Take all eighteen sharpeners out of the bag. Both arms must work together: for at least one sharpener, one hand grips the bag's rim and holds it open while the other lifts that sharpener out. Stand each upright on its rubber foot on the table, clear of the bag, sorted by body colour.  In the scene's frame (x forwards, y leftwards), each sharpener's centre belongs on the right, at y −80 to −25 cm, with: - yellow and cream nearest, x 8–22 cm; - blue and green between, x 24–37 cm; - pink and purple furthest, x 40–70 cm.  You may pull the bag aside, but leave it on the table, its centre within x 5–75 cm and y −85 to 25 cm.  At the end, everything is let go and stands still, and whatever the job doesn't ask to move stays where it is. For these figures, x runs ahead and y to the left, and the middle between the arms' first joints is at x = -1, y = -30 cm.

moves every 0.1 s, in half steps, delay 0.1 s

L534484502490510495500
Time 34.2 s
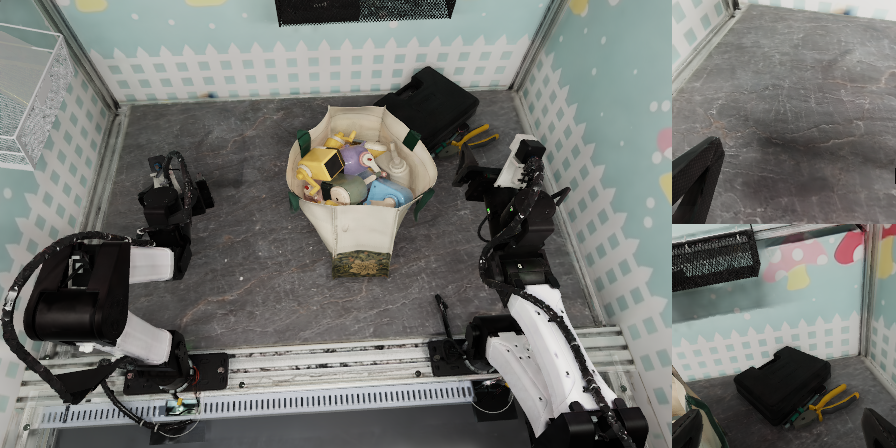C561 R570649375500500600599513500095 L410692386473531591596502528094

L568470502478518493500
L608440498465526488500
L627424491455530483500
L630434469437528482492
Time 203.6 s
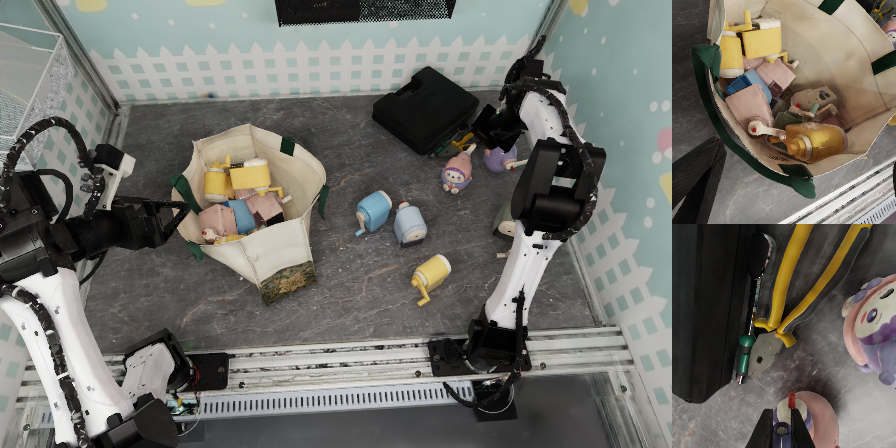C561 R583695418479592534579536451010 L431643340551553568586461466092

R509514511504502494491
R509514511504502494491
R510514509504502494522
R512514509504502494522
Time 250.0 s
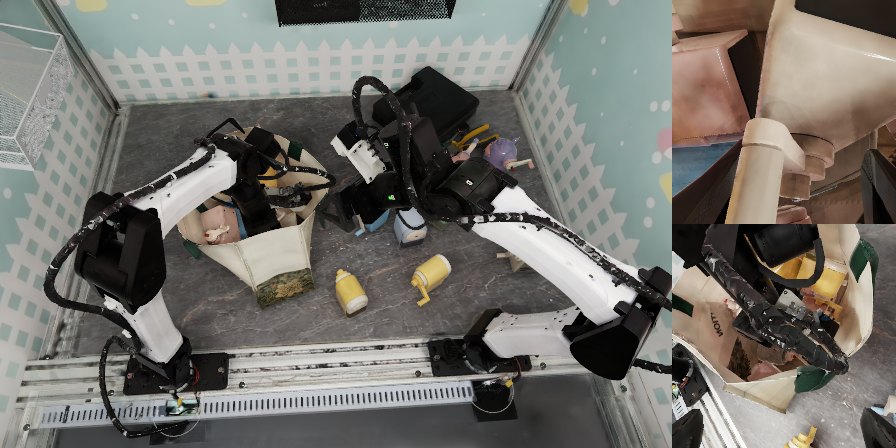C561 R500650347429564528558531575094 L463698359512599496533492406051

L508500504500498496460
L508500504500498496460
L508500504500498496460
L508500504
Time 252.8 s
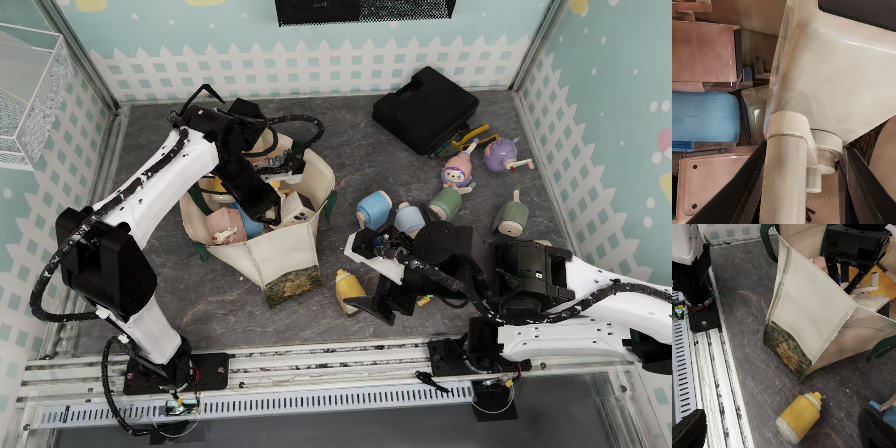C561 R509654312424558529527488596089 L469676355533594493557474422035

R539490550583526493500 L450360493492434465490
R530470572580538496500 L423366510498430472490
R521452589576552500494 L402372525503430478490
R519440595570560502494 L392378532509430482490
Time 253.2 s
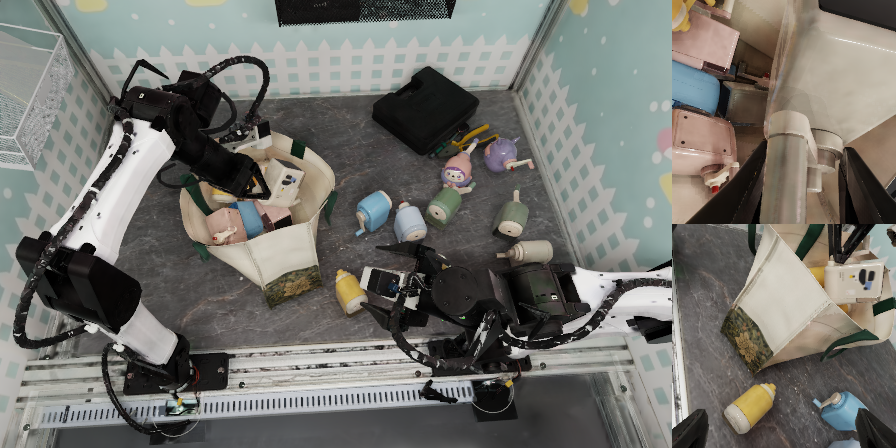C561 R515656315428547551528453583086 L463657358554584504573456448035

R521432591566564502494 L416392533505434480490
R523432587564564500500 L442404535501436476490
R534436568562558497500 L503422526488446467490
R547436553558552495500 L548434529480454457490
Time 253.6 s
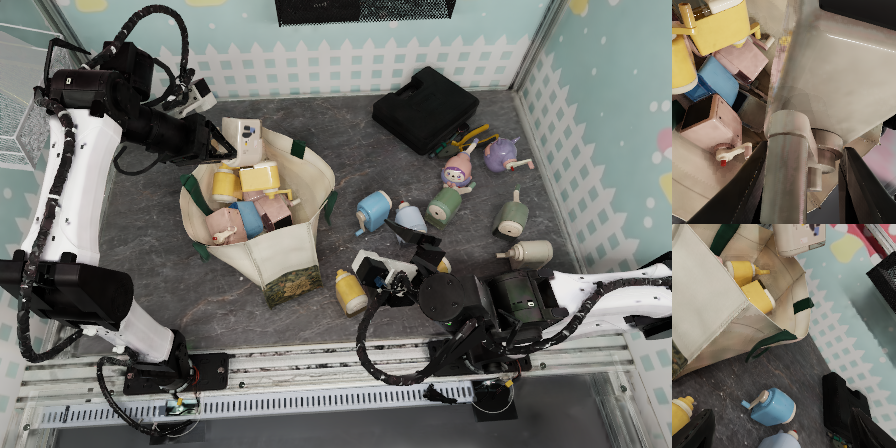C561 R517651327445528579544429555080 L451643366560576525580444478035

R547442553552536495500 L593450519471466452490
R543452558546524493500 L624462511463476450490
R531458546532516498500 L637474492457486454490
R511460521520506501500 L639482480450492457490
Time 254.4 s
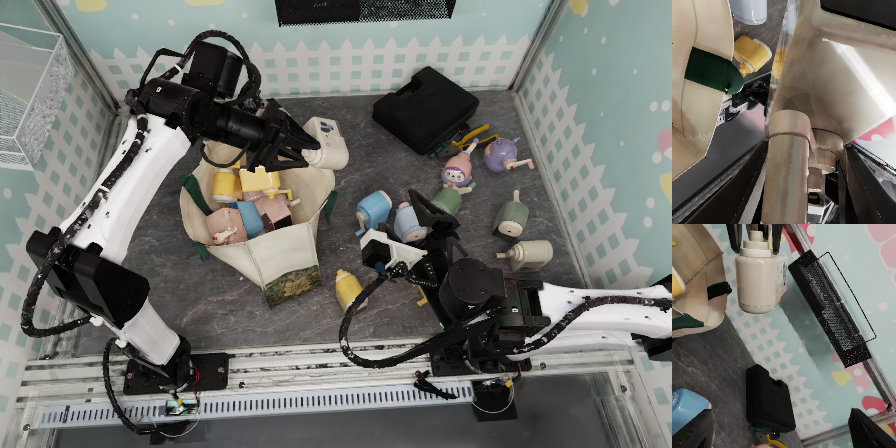C561 R525644339463503593547415522080 L492639359586552499550418526035

R494494498 L592488435459508486490
R496496498 L580490438463508490490
R500496500 L546488465480502495490
R502496500 L519486487494496498490
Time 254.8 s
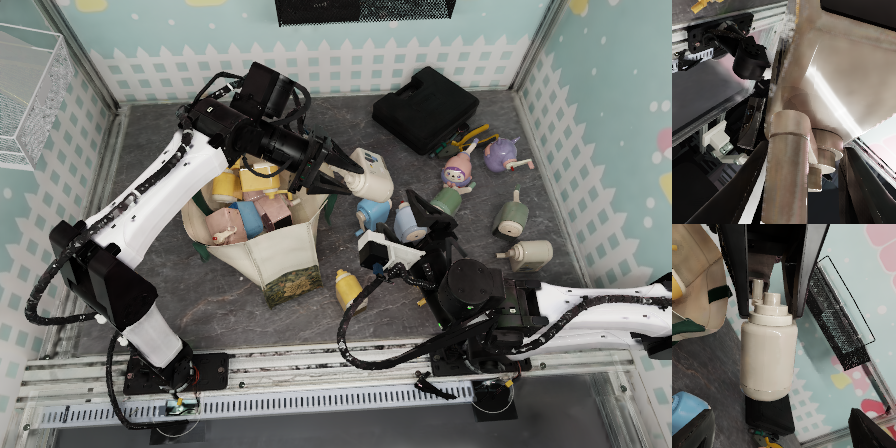C561 R524643338462503592547414522080 L509640347588542478547424545035

R502496500 L498486506506492498490
R502496500 L491490512512492499490
R502496500 L489490511514492501490
R502496500 L489488509516494501490
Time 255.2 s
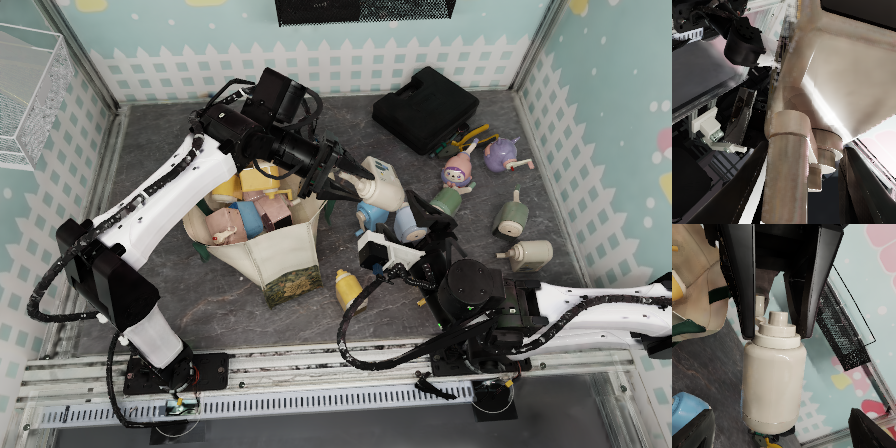C561 R524643338462503592547414522080 L512640344588539475547427550035

R502496500 L489488509516494501490
R502496502 L490488507516494501490
R502496502 L490486505514494499490
L494488502510496499490
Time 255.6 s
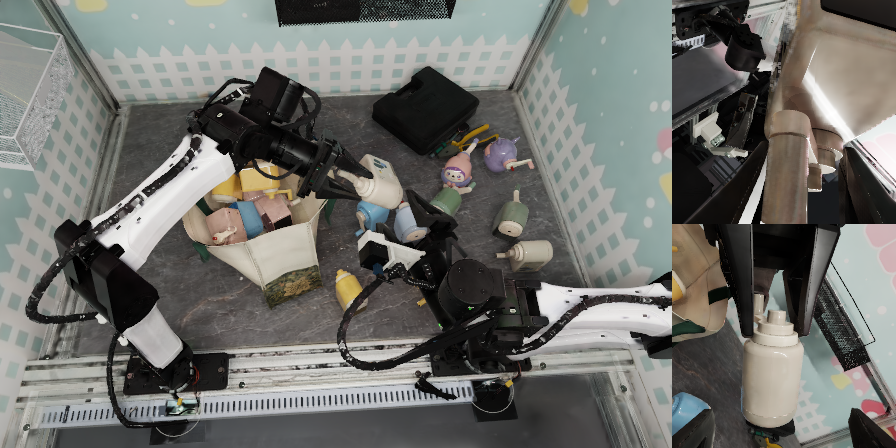C561 R524643338462502592547414522080 L511639345589541478546425548035

L498496502
L502506502
L502510502
L502508502
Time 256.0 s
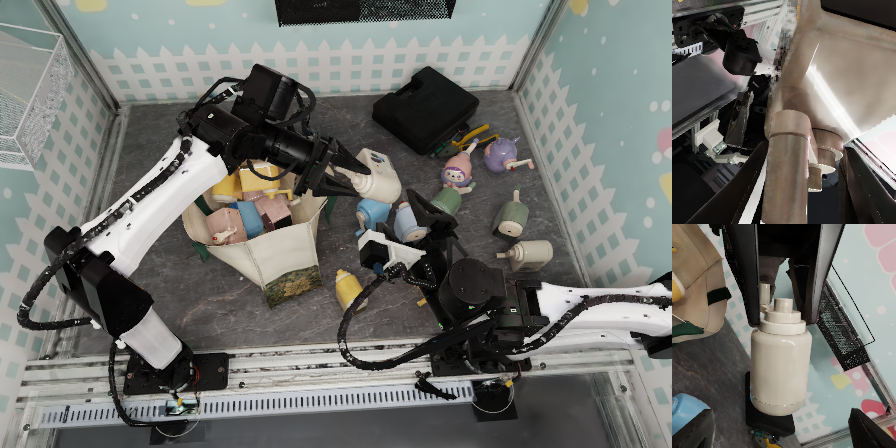C561 R524643338462502592547415522080 L510637346589541481545423545035

L502506502
L502506500
L502506500
L502506500
L502504500
L502504502
L502504502
R489504525496496506500
R477510553491492512500
R468510568491490512500
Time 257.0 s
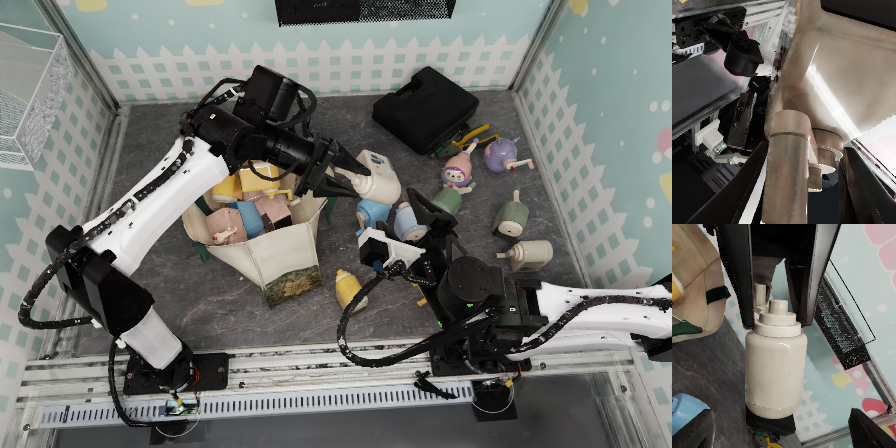C561 R524643341464503593548415522080 L510638346589541480545423546035

R452506563495484510500
R448494541497480510500
R454484529501482512500
R469478512503486514460
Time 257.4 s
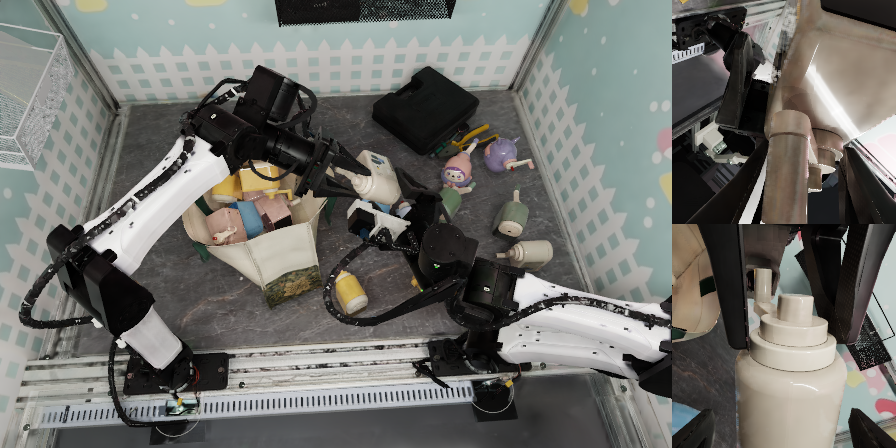C561 R520648352464509593547416526080 L510639346589541480545424546035

R484474503505490514460
R490476497505492512460
R490484495504492508460 L502494498
R488484493504492508460 L502494498
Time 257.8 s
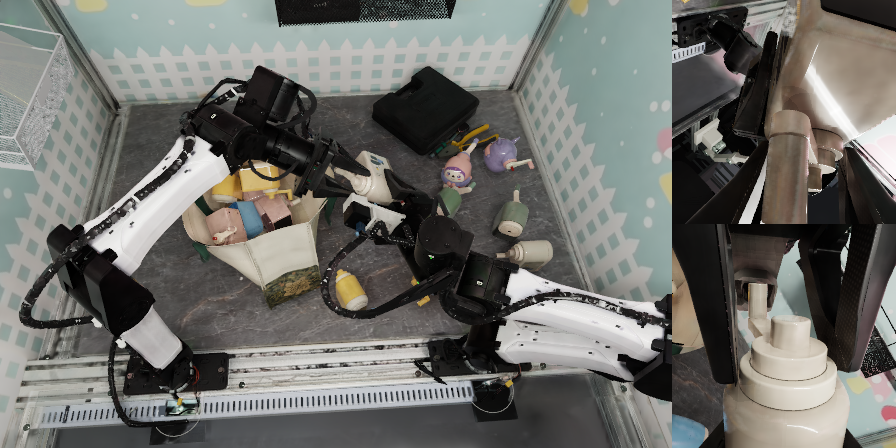C561 R519647354463508592548417527048 L510639346589542480546424547035

R486484493504490508460 L502494498
R488484493504492508490 L502494498
R490484495504492508490 L502494498
R490484493504494508490 L500496500
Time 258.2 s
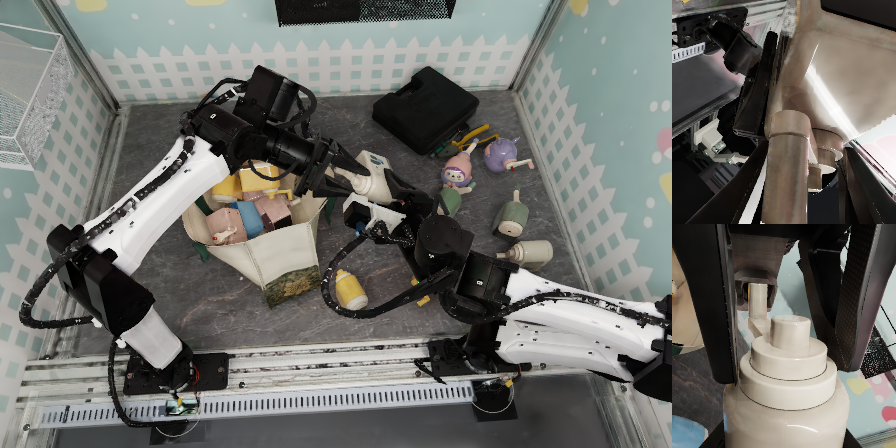C561 R519647354462508592548417527047 L510639346589541480546424547035

R490486493504494508490 L500496500
R492486494504494508490 L500496500
R492486494502494506490
R492488494502494506490
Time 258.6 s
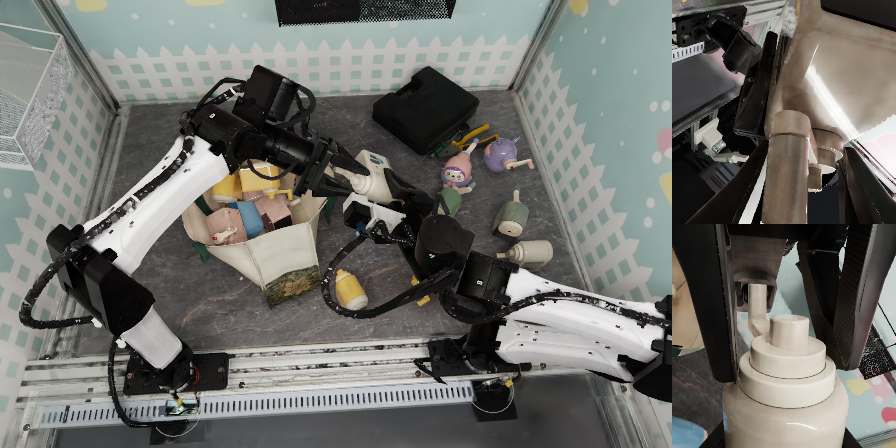C561 R519647354462507592548417526047 L510639346589541480545424546035

R492490496502494506490
R492490496502494506490
R494490496502496506490
R494494496502496504490
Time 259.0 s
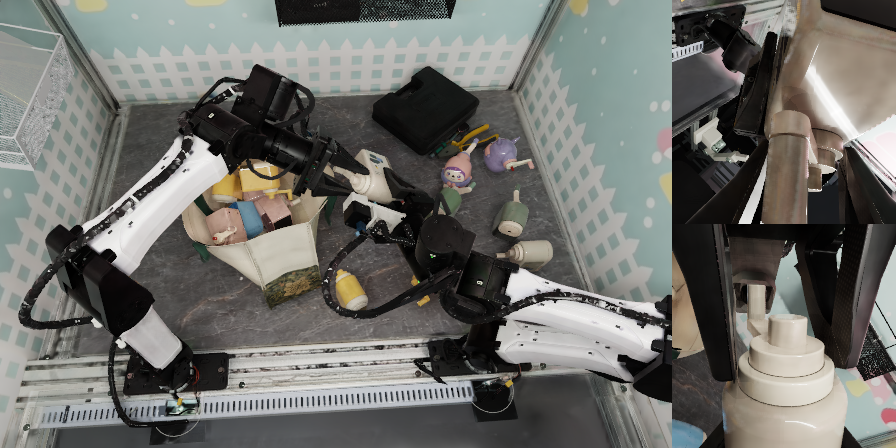C561 R518646354462506592549417526047 L510638346589540480545424546035

R494496496 L502502502
R494496496 L502504502
R494496496 L502504502
R496496496 L502504502
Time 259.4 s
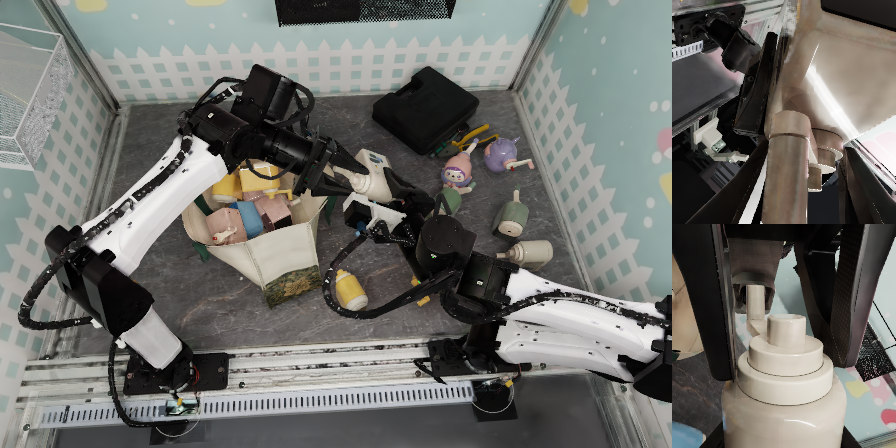C561 R518646354461506592549417526047 L509638346589540480545423546035

R496496496 L502504502
R496496498 L502504504
R496496498 L502504504
R496498498 L502504504
R496498498 L504504504
R496498498 L504504504
R496498498 L504506504
R496498498 L504506504
R496498498 L504506504
R496498498 L504506504
R496498498 L504506504500500502522
R496498498 L504506504500500502522
R496500498 L504506504500500502520
R504504502 L502518502498498506500
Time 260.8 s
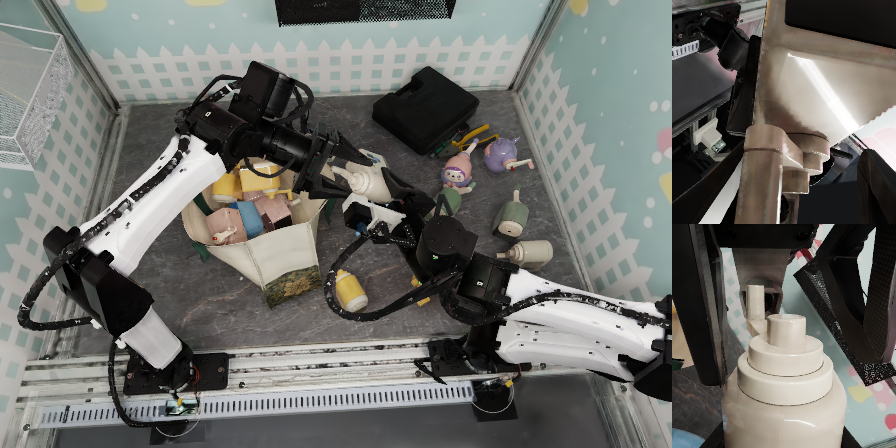C561 R517645354459504591551418527047 L510636346590539480544422545055

R504508502 L502522504496498506500
R504506502 L502522504496498506500
R504506502 L480514507496498506500
R504506502 L459504512496498506500
R504506502 L427490518496498506500
R508508506498506496490 L403474521496498506500
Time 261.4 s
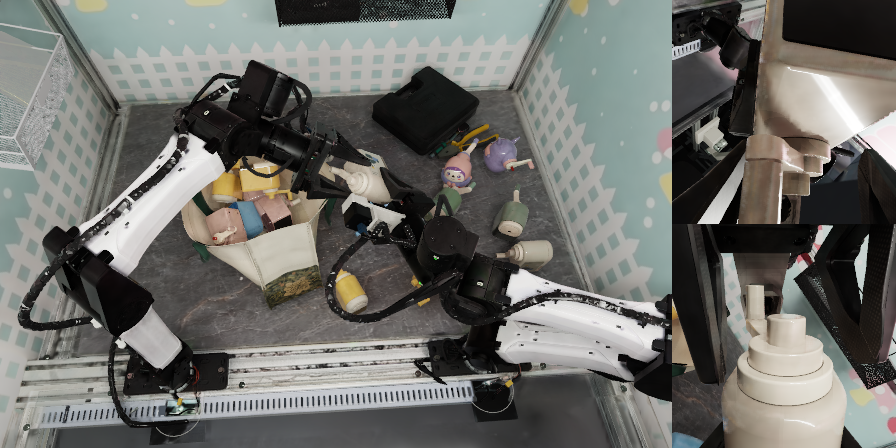C561 R515644353456503590551419528047 L508636347590540480544422544055

R521514513496514492490 L385464508506500506500
R527516518496518492490 L381464481514504505500
R517528525483516489490 L390484460526506509500
R504536532471514488490 L401502450535506514500
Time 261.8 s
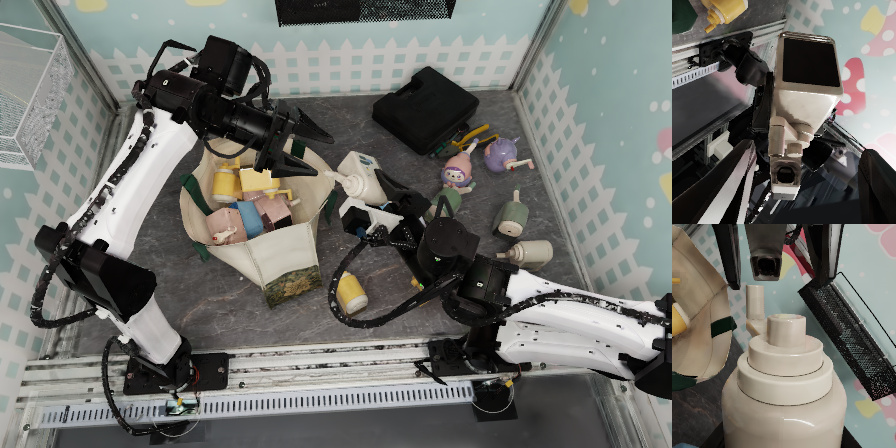C561 R514644352453503588551419530047 L493633355589545489546420539055

R496522532453508489490 L397508444551504521500
R491508526442502491490 L391512444563500526500
R504490500430496490490 L379518449571498528507
R517490479423492488490 L372524455572498532507
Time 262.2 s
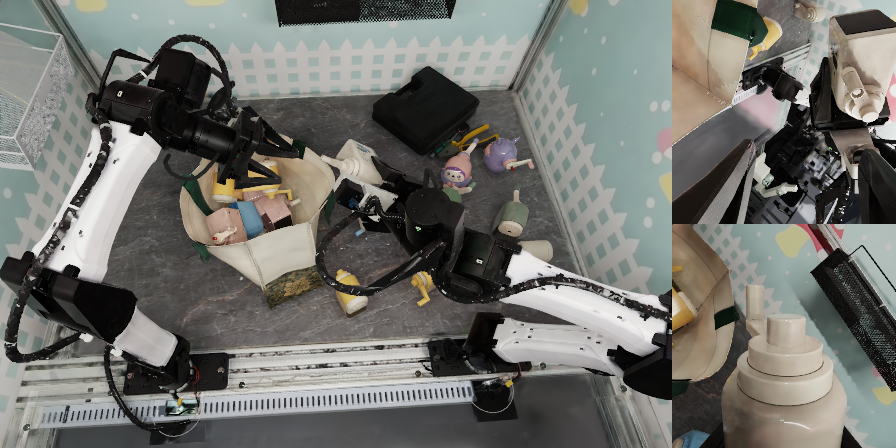C561 R513640357456520588551425543047 L477636351584555502554418518057

R533532456415492481490 L366524458576498532512
R541578444409494477490 L364524458576498534509
R542634436406500469490 L372520453576498534513
R542658436404504467490 L387512452578500534509
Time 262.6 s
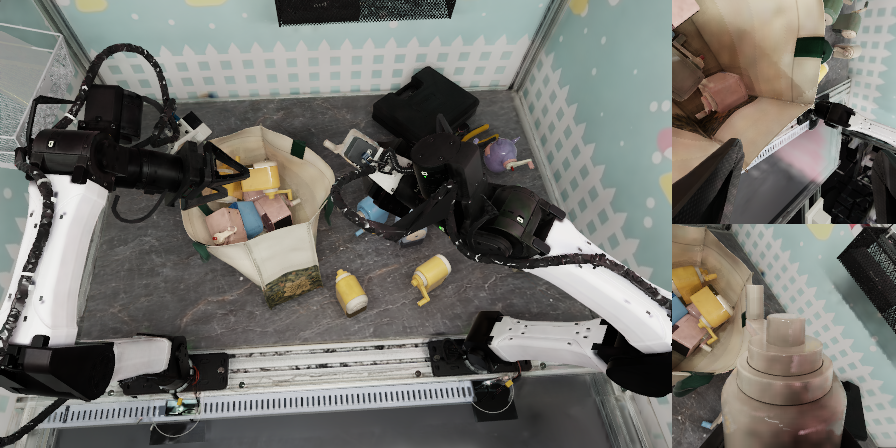C561 R515634353452547574550445567047 L455640347573562529566426492072

R544664434408512469490 L412508455574504534513
R548654437411518471490 L430506460570506534509
R548646435417524473490 L454502467560508531513
R548650435421526474490 L468498472555508527509
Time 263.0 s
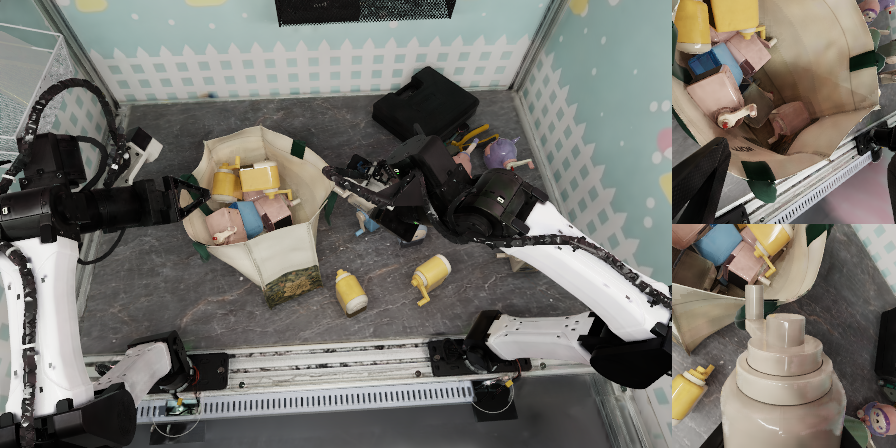C561 R519653345462578549548471583047 L439643343559560554580446473088

R550656437427526472490 L491492477537510516505
R550658439433526472490 L503488482524510507500
R543650448449522477490 L511486485512510499500
R534644458463516482490 L513490485506506496500
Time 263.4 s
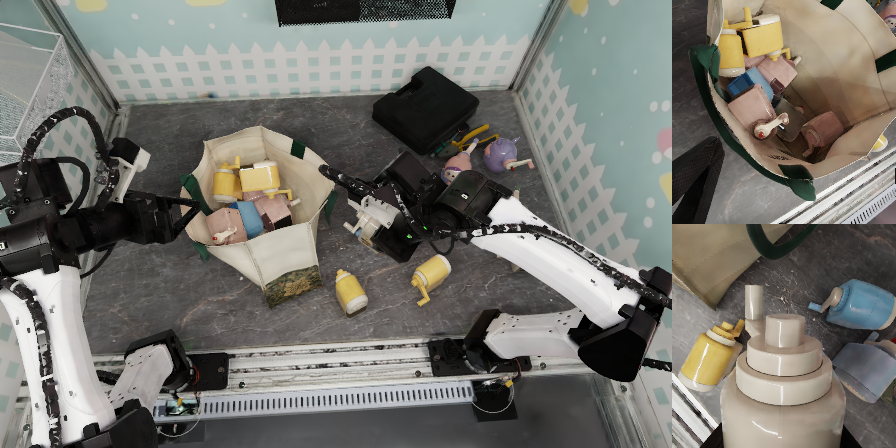C561 R523674337474593525556494582047 L435643341553556564585463462094

R526622471477510487490 L513492483502504494500
R517598485486506491490 L513492483502504492500
R512574493494504496490 L511496485500504492500
R512562495494502494490 L509498486498502494500
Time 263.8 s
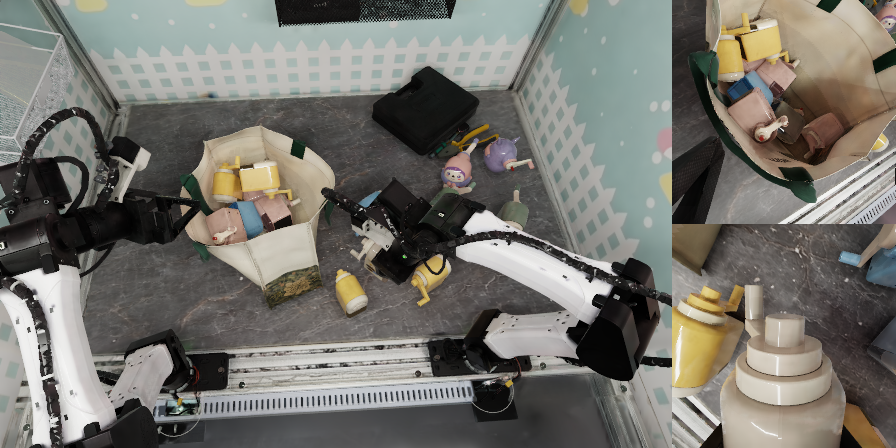C561 R526691333480597515560500580047 L435642342554554564584463460094

R516544493494502494490 L507500488
R516530493494502492490 L504500492
R521524491495502490490 L502502496
R525524487493500490490
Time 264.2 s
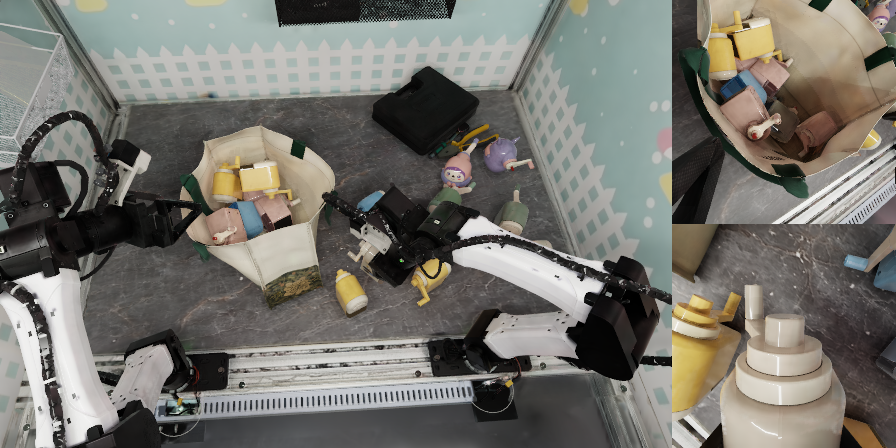C561 R524694334477596517561500579047 L436642340556553563583461460094

R527526485491500487490
R527526483491500487490
R525522485491500487490
R519516487493500490490
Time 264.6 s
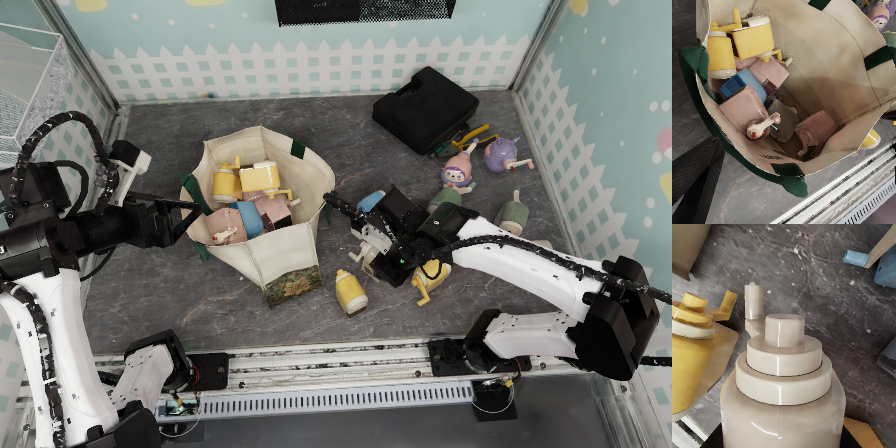C561 R525696334478596516561501579047 L436642340556553563583461460094

R515510491496500492490
R508506494
R506502498
hold
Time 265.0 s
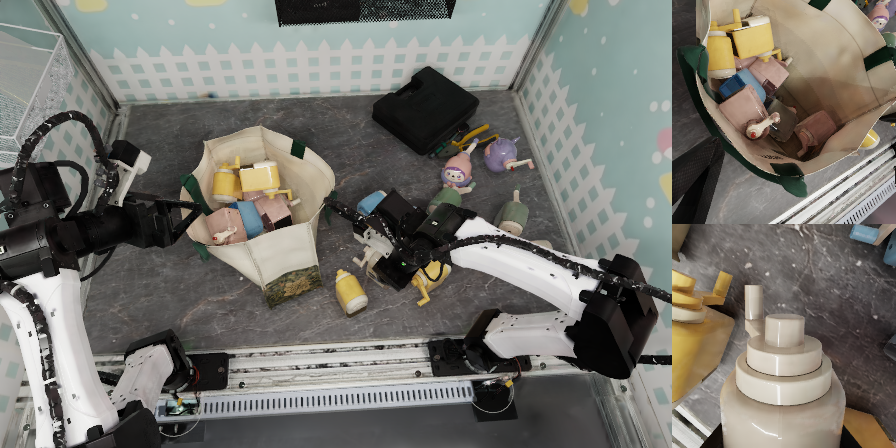C561 R527698332482597513562501579047 L436642340556553563583460460094

hold
hold
R500514500498490500490
R504528498494482500490
R502538498494482500490
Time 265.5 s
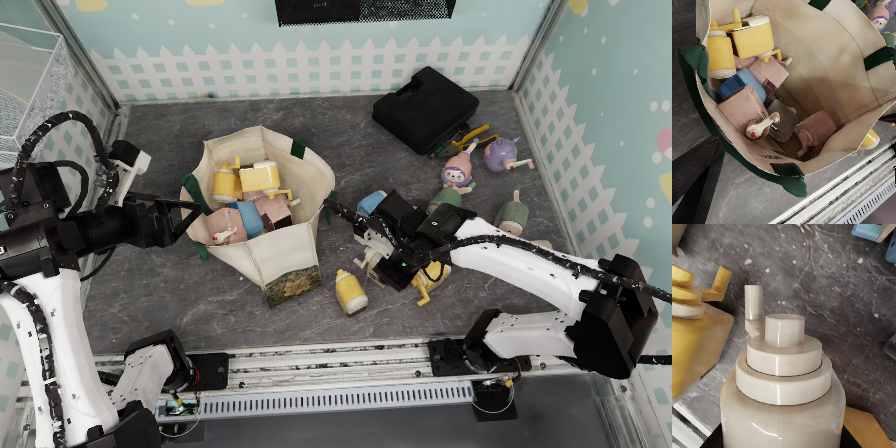C561 R528698332483598512560500580047 L436642340556553563583460460094

R498540500496486502490
R488532499498490506490
R486526503500494508490
R486516505500498508490
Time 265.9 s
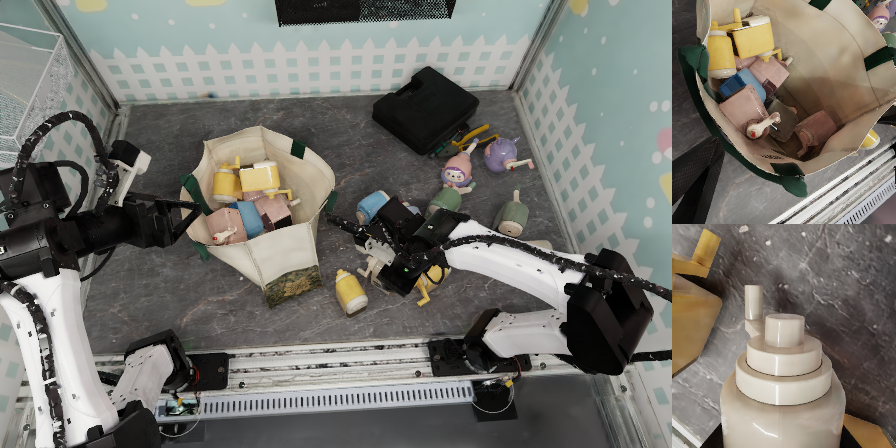C561 R530704331485599509555501583047 L436642340556554563583461460094

R486506505502498508490
R486500505500500506490
R488500503
R490500501500500506522
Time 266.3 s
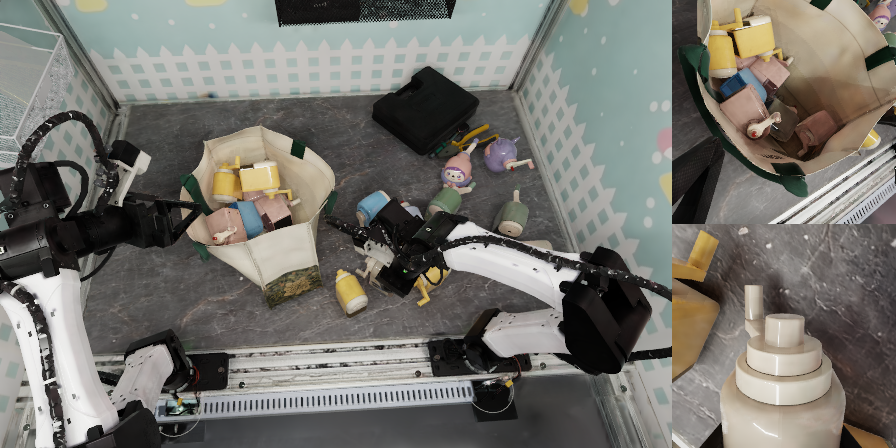C561 R530707331484598509554501584047 L436642340556554563583461460094

R490498501500500506522
R492498502500500504520
hold
hold
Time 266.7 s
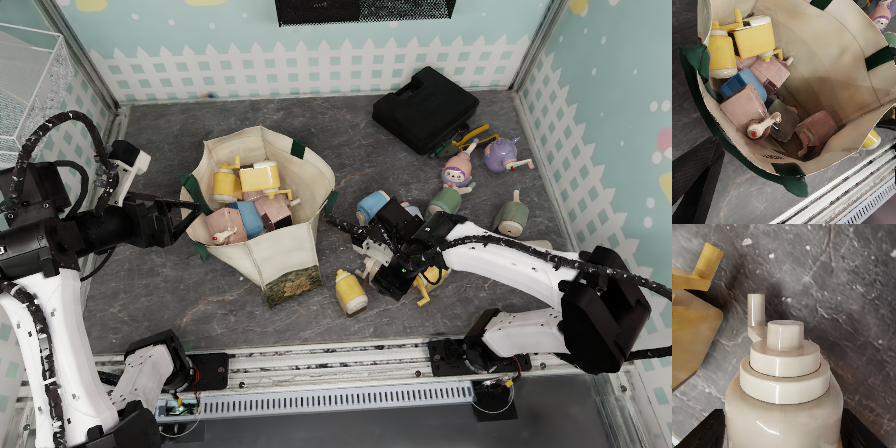C561 R529706332482598509554502584067 L436642340556554563583461460094

hold
hold
R506472496
R510442495
R516392493
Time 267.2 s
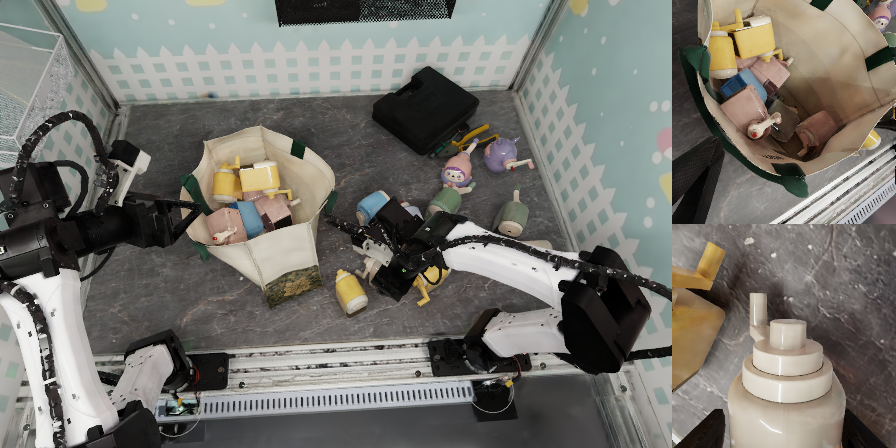C561 R529706331483598508554502584068 L436642340556554563583461460094

R521356491
R523392487
R527446479494498494500
R527496475491498489500
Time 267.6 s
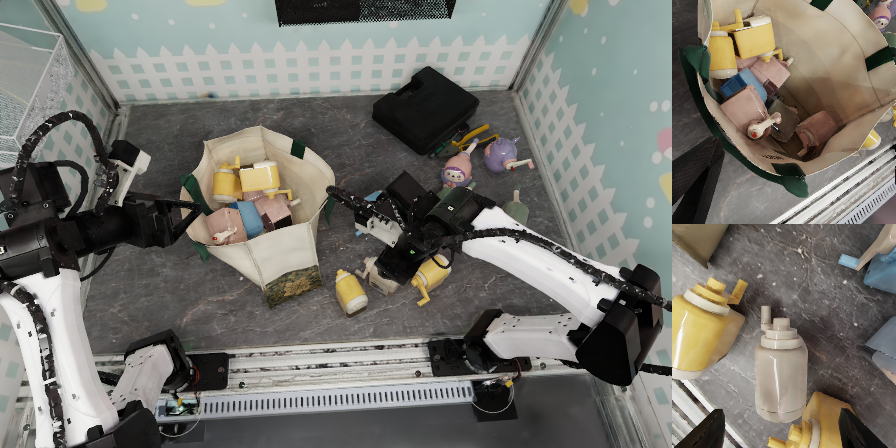C561 R528687333478597513555501584068 L436642340556554563583461460094

R521504481492498492500
R511500491
R508498494
R506498496
